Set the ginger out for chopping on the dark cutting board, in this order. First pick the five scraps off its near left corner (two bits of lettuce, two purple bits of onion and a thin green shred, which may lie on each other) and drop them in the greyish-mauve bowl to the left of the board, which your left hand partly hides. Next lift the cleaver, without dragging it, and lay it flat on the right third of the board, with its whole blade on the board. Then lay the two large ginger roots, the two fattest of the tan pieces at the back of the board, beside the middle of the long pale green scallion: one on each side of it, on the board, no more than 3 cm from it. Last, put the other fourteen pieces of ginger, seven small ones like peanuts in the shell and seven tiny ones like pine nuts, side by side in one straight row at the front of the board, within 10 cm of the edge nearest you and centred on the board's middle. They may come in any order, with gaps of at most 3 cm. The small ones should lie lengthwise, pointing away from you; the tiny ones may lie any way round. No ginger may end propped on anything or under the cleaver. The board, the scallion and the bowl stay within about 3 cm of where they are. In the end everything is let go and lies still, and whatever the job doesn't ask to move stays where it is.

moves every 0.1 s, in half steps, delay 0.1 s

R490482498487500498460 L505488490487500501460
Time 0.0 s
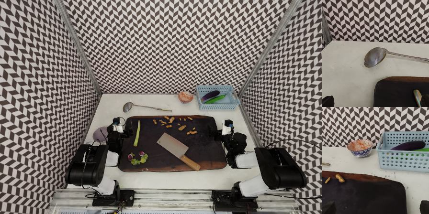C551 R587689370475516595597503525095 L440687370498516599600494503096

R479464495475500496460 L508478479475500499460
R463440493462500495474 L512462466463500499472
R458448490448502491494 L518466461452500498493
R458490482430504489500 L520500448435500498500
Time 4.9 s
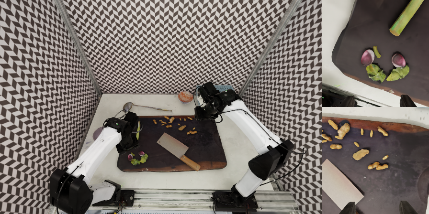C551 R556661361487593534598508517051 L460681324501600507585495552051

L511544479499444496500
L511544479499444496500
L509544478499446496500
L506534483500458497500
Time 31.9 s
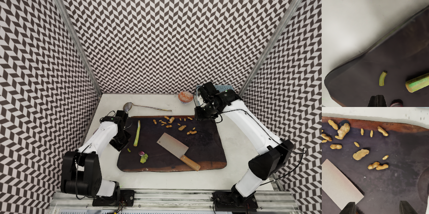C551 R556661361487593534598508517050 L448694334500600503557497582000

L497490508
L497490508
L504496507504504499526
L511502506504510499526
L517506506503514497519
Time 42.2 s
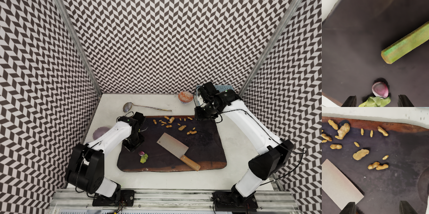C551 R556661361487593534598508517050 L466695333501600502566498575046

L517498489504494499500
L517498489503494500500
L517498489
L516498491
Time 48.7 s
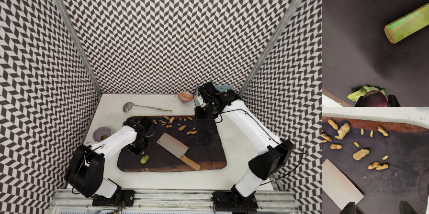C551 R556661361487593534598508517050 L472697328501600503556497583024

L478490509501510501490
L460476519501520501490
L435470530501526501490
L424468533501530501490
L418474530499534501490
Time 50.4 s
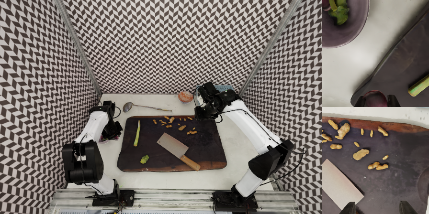C551 R556661361487593534598508517050 L434688345502600504582496557024

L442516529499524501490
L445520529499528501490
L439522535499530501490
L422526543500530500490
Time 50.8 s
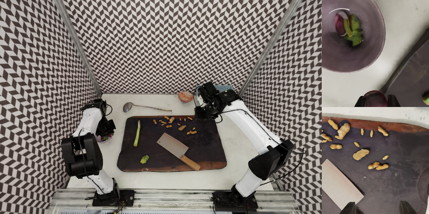C551 R556661361487593534598508517050 L424689349502600503588496548024

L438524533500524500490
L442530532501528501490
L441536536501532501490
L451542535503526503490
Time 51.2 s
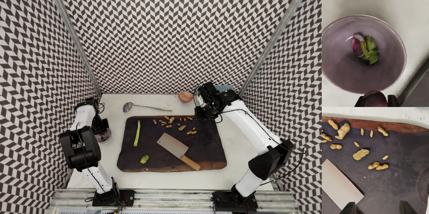C551 R556661361487593534598508517050 L414691353503600502592497538024

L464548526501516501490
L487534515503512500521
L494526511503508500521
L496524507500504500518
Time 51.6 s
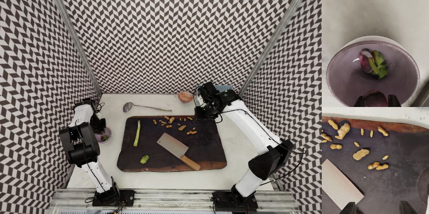C551 R556661361487593534598508517050 L409695356502600503595497531025

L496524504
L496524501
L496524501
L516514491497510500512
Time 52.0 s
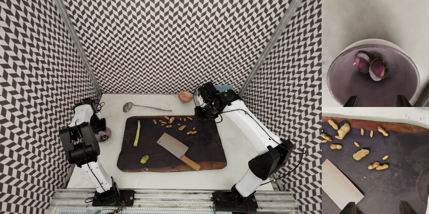C551 R556661361487593534598508517050 L409695357502600504596497529043

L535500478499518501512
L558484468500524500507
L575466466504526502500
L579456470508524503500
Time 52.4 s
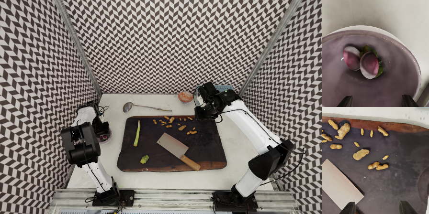C551 R556661361487593534598508517050 L414698353504600499597496523054

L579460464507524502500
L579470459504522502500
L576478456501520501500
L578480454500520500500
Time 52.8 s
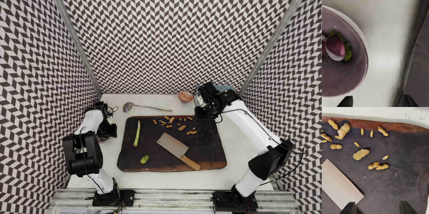C551 R556661361487593534598508517050 L426694348503600502600497508054

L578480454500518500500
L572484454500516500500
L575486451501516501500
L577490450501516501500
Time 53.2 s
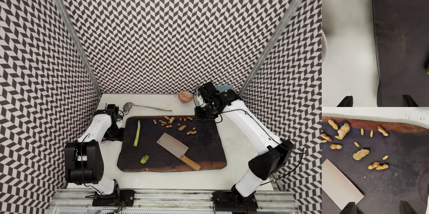C551 R556661361487593534598508517050 L439693342504600502600496495054

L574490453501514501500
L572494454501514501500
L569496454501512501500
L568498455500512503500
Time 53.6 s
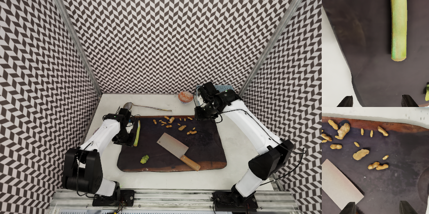C551 R556661361487593534598508517050 L452693335504600501598496482054

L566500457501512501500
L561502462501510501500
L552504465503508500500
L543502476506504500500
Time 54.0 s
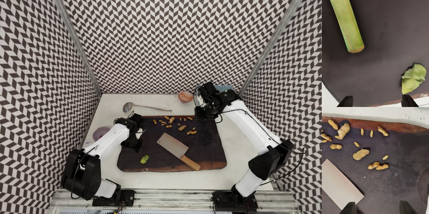C551 R556661361487593534598508517050 L463694329504600499596496471054

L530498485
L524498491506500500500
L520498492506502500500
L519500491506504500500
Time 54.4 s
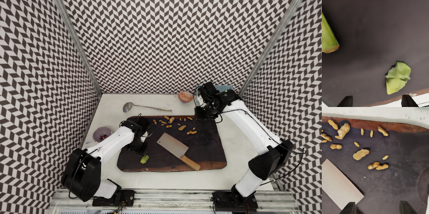C551 R556661361487593534598508517050 L468695326504600499594496467054

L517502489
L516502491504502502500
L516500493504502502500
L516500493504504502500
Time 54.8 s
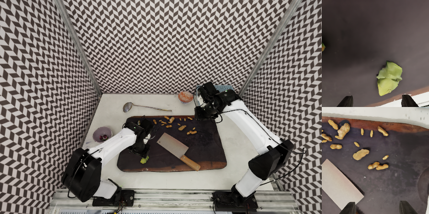C551 R556661361487593534598508517050 L471696324504600499593496464054

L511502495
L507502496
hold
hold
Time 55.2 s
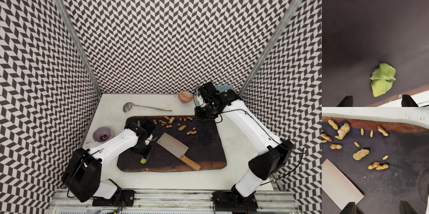C551 R556661361487593534598508517050 L473696323504600500592496462054

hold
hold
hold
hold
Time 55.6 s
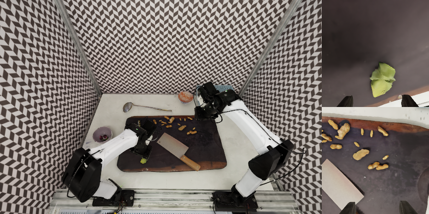C551 R556661361487593534598508517050 L473696323504600500593497462054

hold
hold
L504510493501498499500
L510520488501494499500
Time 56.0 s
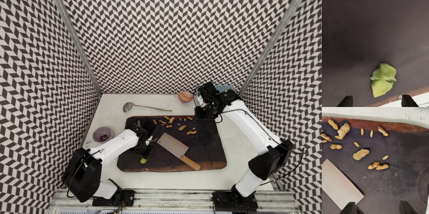C551 R556661361487593534598508517050 L473697323503600500593497463054

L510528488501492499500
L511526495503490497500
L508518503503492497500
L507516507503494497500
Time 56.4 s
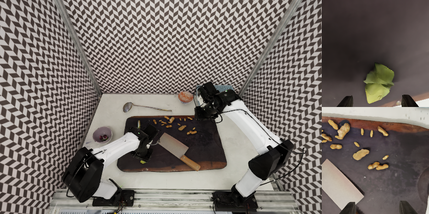C551 R556661361487593534598508517050 L474701320503600500594498466054

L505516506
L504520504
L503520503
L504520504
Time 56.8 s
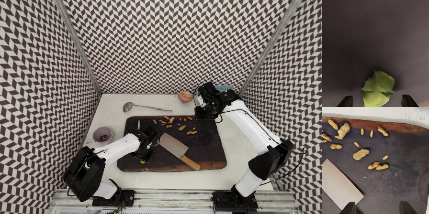C551 R556661361487593534598508517050 L475704321503600501595497468054

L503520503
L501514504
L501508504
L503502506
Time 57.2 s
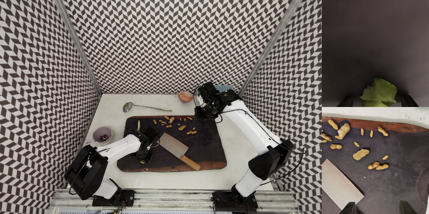C551 R556661361487593534598508517050 L475706321503600501595497468054

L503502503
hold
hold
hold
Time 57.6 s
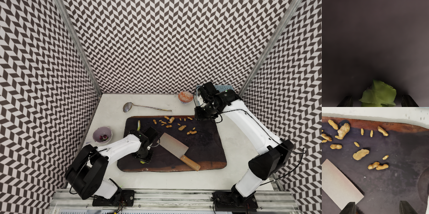C551 R556661361487593534598508517050 L475706321503600501595497468054

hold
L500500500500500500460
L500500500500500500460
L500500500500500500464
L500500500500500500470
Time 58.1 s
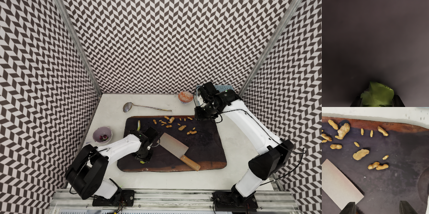C551 R556661361487593534598508517050 L475706321504600501595497468031

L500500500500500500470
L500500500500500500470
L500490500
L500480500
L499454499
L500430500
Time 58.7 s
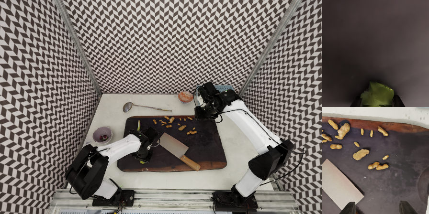C551 R556661361487593534598508517050 L475706321503600501595497468031

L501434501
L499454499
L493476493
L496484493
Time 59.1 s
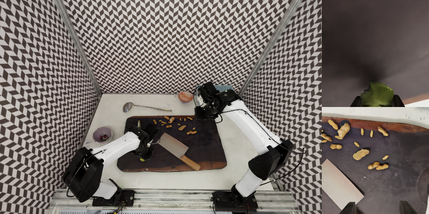C551 R556661361487593534598508517050 L475699322504600501595497468031

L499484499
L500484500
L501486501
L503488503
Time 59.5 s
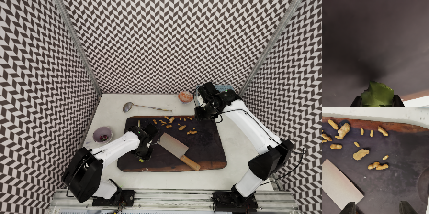C551 R556661361487593534598508517050 L475699321503600500595498468031

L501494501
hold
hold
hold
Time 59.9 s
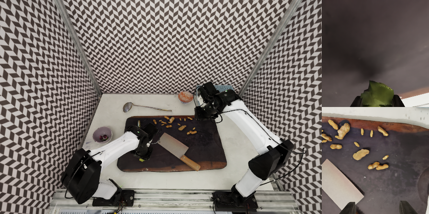C551 R556661361487593534598508517050 L475698321503600501595497468031

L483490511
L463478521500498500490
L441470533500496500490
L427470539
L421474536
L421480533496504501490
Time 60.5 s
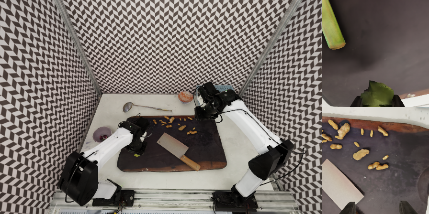C551 R556661361487593534598508517050 L466693327504600503596497473031

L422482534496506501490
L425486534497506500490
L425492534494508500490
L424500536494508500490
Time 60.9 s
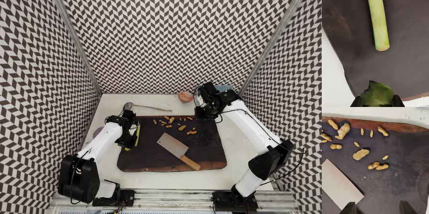C551 R556661361487593534598508517050 L453689333503600504597498476031

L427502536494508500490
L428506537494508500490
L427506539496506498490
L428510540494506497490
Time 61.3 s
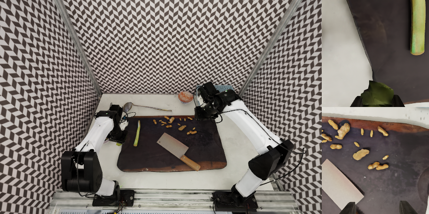C551 R556661361487593534598508517050 L440688340502600503597499477031

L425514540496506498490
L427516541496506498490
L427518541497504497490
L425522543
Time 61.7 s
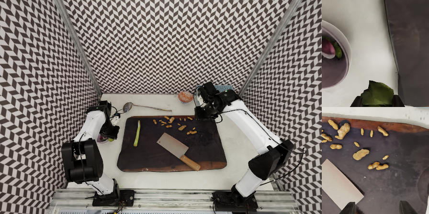C551 R556661361487593534598508517050 L428688346501600502598499479031

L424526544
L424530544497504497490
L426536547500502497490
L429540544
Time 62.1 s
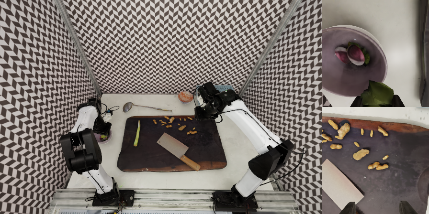C551 R556661361487593534598508517050 L415690352501600501598499480031

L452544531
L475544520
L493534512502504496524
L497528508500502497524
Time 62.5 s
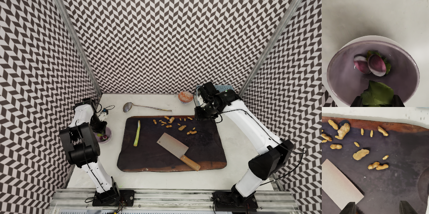C551 R556661361487593534598508517050 L408694356501600502598499480031

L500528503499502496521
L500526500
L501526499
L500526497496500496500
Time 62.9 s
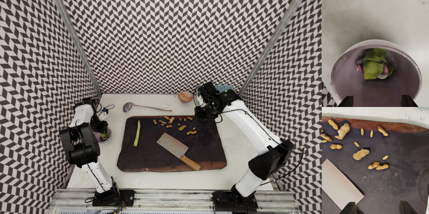C551 R556661361487593534598508517050 L408694357500600503598500480053

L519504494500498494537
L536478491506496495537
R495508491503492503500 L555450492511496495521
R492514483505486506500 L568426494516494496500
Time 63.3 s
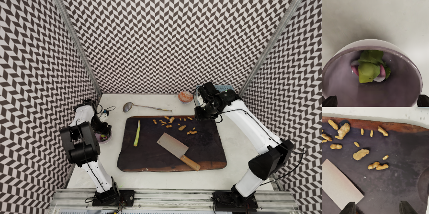C551 R556662361487593534598508517050 L409697356502600501598498480089

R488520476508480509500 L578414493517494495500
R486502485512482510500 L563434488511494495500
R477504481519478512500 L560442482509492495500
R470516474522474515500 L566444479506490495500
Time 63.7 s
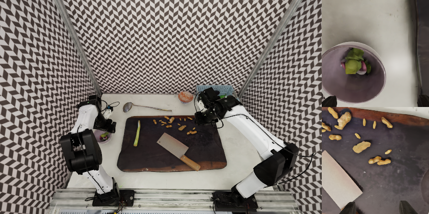C551 R556667357483593533597510523050 L419686357503599510598499480090

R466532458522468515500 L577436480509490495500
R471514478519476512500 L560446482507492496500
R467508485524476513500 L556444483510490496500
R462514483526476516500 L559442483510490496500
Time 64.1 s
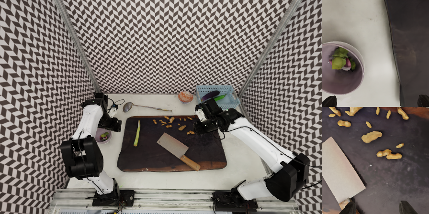C551 R553673350475590535593512535050 L428680355504599513598498481090

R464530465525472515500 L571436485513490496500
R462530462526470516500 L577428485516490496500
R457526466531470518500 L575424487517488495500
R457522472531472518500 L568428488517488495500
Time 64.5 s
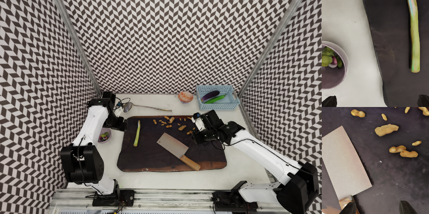C551 R550681342466586537587514547050 L439674353506599516598497482090

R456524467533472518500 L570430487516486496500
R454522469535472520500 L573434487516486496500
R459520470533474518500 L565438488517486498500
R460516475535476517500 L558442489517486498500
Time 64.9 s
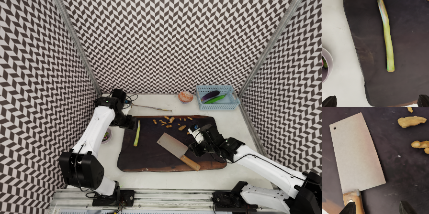C551 R546690334456580540578513561050 L452667351508597521598495483090

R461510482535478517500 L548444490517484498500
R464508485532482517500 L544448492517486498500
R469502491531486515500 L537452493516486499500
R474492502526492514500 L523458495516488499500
